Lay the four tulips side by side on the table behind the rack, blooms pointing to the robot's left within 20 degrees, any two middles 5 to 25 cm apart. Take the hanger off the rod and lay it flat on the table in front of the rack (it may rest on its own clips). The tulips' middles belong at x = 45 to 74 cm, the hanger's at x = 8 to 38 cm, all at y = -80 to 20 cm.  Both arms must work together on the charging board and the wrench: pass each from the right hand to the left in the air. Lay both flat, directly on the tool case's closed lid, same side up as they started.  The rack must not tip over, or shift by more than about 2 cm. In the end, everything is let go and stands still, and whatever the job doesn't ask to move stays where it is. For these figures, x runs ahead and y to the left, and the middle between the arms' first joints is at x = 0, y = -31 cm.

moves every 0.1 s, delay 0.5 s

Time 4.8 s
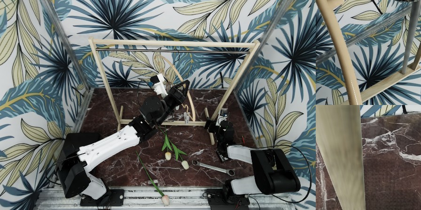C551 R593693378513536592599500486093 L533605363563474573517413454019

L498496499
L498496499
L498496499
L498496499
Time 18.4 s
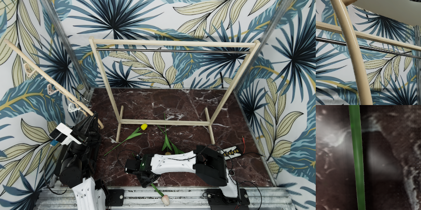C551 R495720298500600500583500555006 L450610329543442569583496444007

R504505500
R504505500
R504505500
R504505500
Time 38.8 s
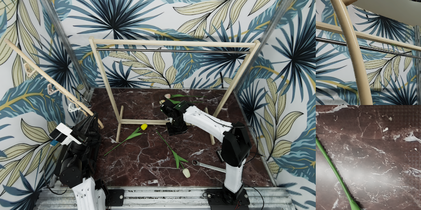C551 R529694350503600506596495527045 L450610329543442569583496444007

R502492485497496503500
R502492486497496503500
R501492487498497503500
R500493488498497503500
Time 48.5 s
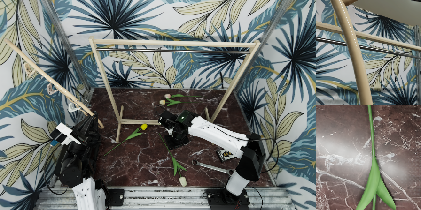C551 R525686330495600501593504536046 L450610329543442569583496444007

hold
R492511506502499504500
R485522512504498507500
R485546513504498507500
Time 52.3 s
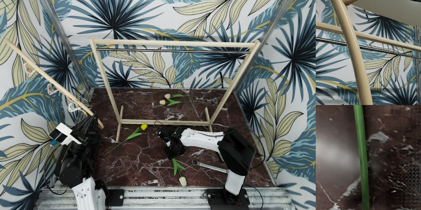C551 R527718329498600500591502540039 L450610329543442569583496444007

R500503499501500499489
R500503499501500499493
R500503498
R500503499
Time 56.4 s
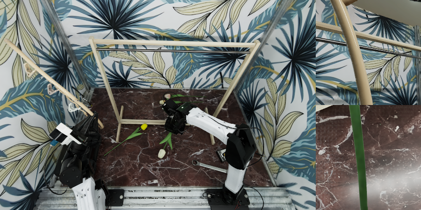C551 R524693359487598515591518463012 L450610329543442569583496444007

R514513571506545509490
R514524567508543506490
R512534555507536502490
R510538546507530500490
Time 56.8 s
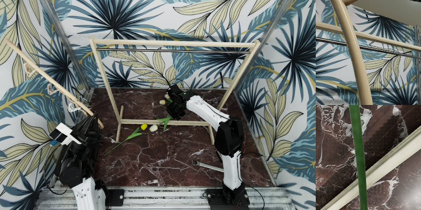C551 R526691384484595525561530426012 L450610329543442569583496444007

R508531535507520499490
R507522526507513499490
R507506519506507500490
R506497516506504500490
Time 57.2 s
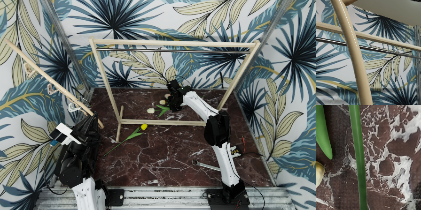C551 R528702404490594533523534409012 L450610329543442569583496444007

R507494512504502500490
R508494509503502499490
R508494508503502499517
R509494507502502499517
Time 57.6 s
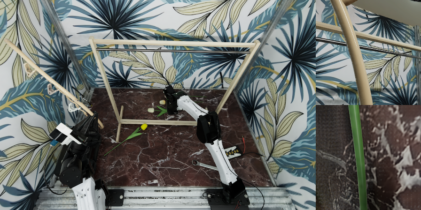C551 R529718411498594534507534406012 L450610329543442569583496444007

R509495507502502499514
R509495506502502498500
R509495506
R507495505
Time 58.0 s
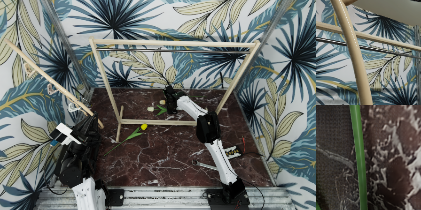C551 R528718412497593536506536407012 L450610329543442569583496444007

R503495504
R500495502
R498496502
R498498500
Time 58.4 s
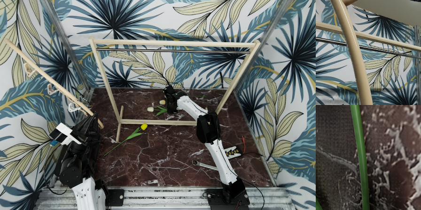C551 R529718413498593537505537407027 L450610329543442569583496444007

R498499500
hold
hold
R497497502504500503500
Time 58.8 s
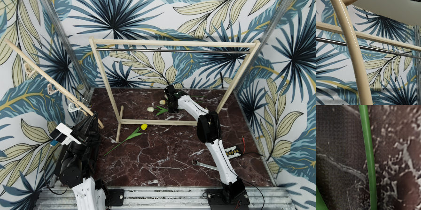C551 R531717414500592538504538408027 L450610329543442569583496444007

R496494504508500505500
R494483508517500510500
R490469513527499515500
R489461512532496516500
R487454511535493515500
R483455502528482505500
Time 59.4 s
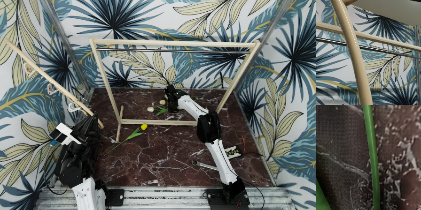C551 R531718414499592539504539408027 L450610329543442569583496444007

R479454494523472495500
R470451486517459483500
R462452476513449474500
R455455471512444469500
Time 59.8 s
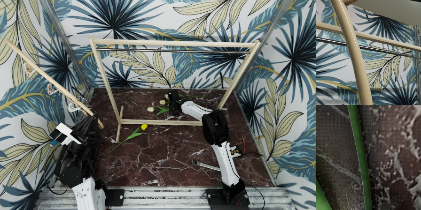C551 R532717412492584554501554416027 L450610329543442569583496444007

R455460467511442467500
R456462467513442467500
R458464465514442467500
R460467463515443468500
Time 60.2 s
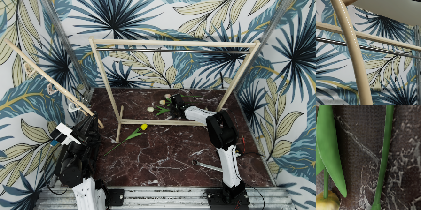C551 R529711410484576563524565428027 L450610329543442569583496444007

R459468463515443469500
R460470462515442469505
R461470462516442470505
R463473460516442470500
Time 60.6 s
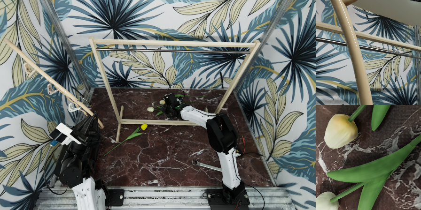C551 R517706401477578557575552460027 L450610329543442569583496444007

R464476459516442470500
R465477459516443471500
R467479460517443471500
R469485459517443470500
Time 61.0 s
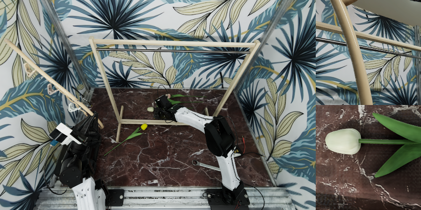C551 R505702390473581551596525512030 L450610329543442569583496444007

R471491459516443470500
R471495459516443470500
R472499458516443469500
R473501458516443469500
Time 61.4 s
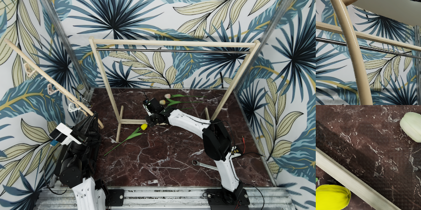C551 R493698378470584545577494563031 L450610329543442569583496444007

R473501457516444470500
R474499459515448474500
R476499462514452477500
R480498470510465484500
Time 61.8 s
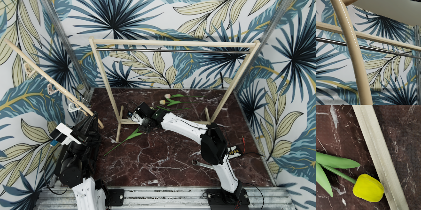C551 R483694366469585542528466590031 L450610329543442569583496444007

R484498478506477491500
R491499487503487495500
R496500493501493498500
R497500495500495499500
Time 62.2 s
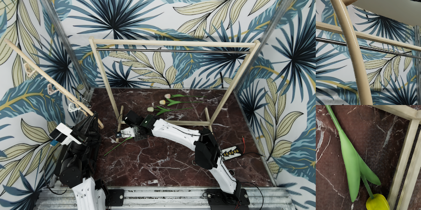C551 R473694354471587540469452582031 L450610329543442569583496444007

R497500495499496500500
R497500495499497500500
R497500495499497500500
R497500495
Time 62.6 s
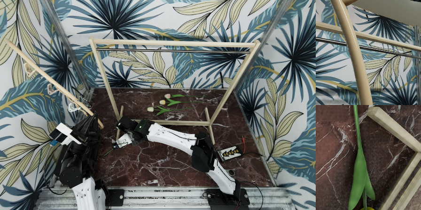C551 R469693349471587539447451569031 L450610329543442569583496444007

R497500495
R497500496
R498500496
R498500497
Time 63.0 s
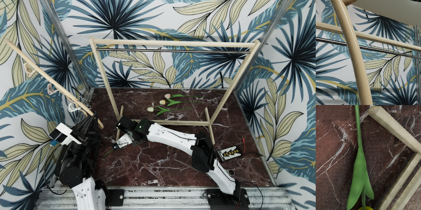C551 R469693349471587539445451568031 L450610329543442569583496444007

hold
hold
hold
hold
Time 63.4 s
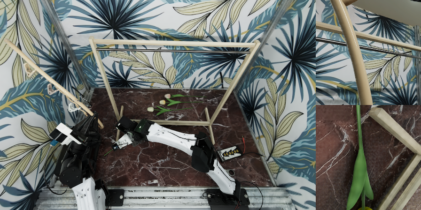C551 R469693348471587539444451567031 L450610329543442569583496444007

R493509502497499503500
R486517504495497505500
R479538513492496506505
R475554521491496506505
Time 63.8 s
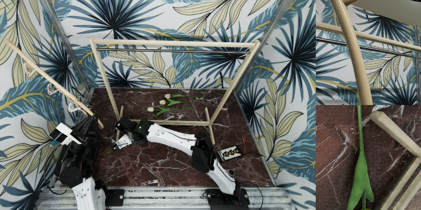C551 R468693348470587538444452567031 L450610329543442569583496444007

R478556526494498504500
R484552527497501502500
R488530519
R490511514501501504500
R494502510501501504500
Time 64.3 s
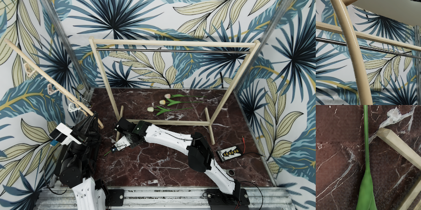C551 R464700347467589532443454568035 L450610329543442569583496444007

R497503508
R498503506500500502486
R499505506500500501486
R500506505500500501487
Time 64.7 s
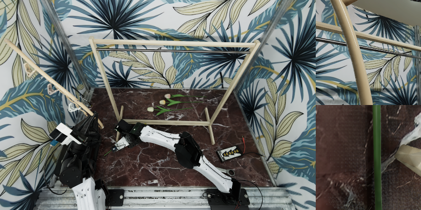C551 R460718353468591528443458570036 L450610329543442569583496444007

R500505506501501501494
R501504506501501501479
R502504505500501500481
R503505505500501500493
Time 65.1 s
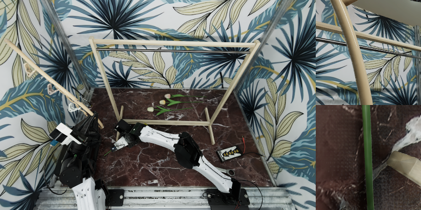C551 R459718353466590528443457570027 L450610329543442569583496444007

R503505505500501500493
R503505505500501500493
R503505504
R503505504
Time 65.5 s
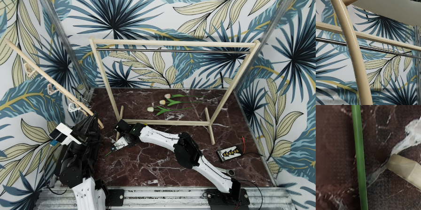C551 R458718353465590528443456570007 L450610329543442569583496444007

R504504503
R504504501
R504504500
R504504500
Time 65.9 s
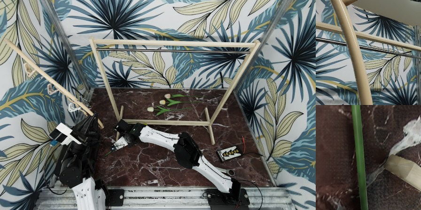C551 R458718354465589528443456569007 L450610329543442569583496444007

R505504500
R505504500
R505504499
R505504499
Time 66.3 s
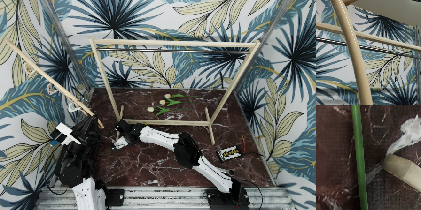C551 R458718354464589529444455569007 L450610329543442569583496444007

R505504499
R505504499
R503502495
R501501490
R501495478499502498493
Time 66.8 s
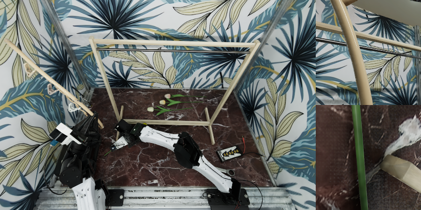C551 R458718355464589529444454569007 L450610329543442569583496444007

R500490466498503498493
R507480463496508497493
R509469460495511498493
R519458472493521501493
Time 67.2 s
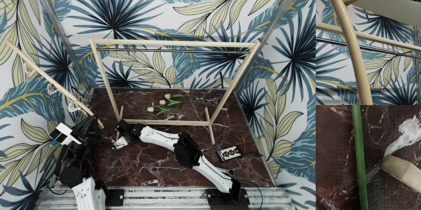C551 R458718355463588529444454569007 L450610329543442569583496444007

R528446489493531505493
R534439508493541511494
R535435519494548515494
R536440527494551517494
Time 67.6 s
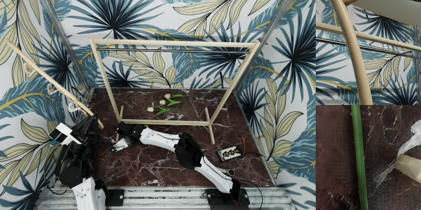C551 R460718350467590529447457573007 L450610329543442569583496444007

R535447529495552517494
R533455527494551517494
R531459525494550517494
R529459526495550517494
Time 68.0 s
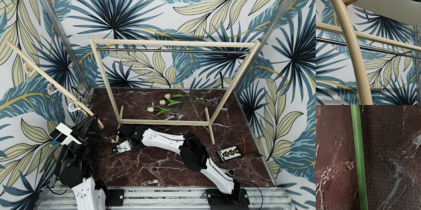C551 R470713344478594525467469589007 L450610329543442569583496444007

R528459528496550517494
R527459530496550518494
R526459530496550518494
R525460532496550518494
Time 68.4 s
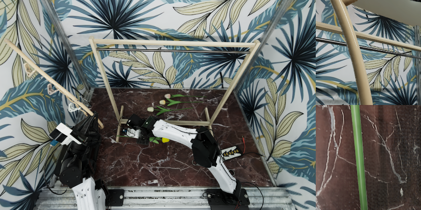C551 R485706352483595527518476595007 L450610329543442569583496444007

R523458533497549519494
R520455535498549520494
R519457536499549520494
R519460535498549519494
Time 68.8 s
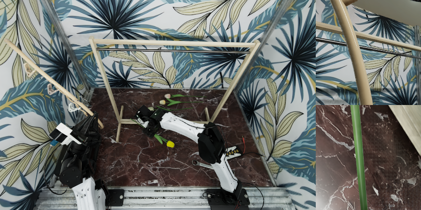C551 R497703362488596527564487576007 L450610329543442569583496444007

R520465535498549519494
R521472534497549518494
R522480533496549517494
R523484533496549516494
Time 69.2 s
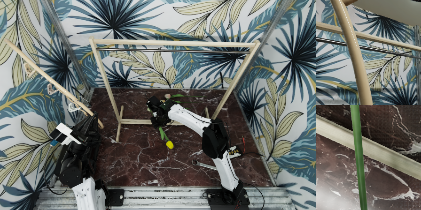C551 R508699372491596525593500536007 L450610329543442569583496444007

R523485533496549515494
R524487532497550514494
R525491531498551513494
R526499525498551510494
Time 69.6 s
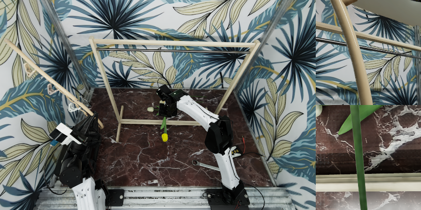C551 R518692384489596526598515486007 L450610329543442569583496444007

R527504523497551508494
R526513518497550504494
R527521513496549500494
R524531503494542495494
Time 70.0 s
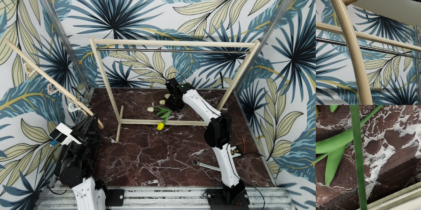C551 R528692394490596525577523440007 L450610329543442569583496444007

R520536498494536493494
R513532497497524493494
R508527498499515493494
R504516501502507495494
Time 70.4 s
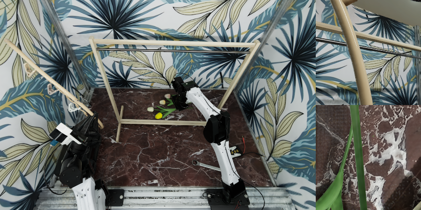C551 R538699401496598520537520409007 L450610329543442569583496444007

R501508506504503496494
R500502507504501496494
R501502506504501496494
R500501506504501496518
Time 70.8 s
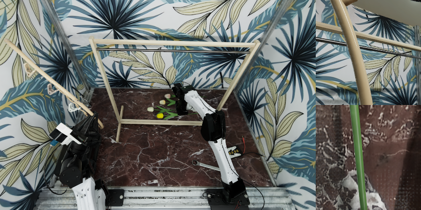C551 R545714398506600507507507400007 L450610329543442569583496444007

R501502506504501496518
R500501506504500496514
R500497506504500497500
R499494506504500498500
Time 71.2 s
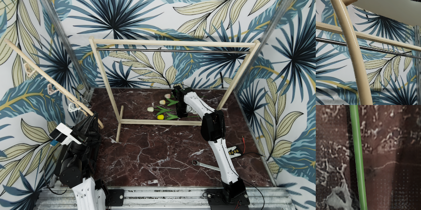C551 R545717397507600505503505400007 L450610329543442569583496444007

R498494505504500498500
R498494504
R498494503
R497494502
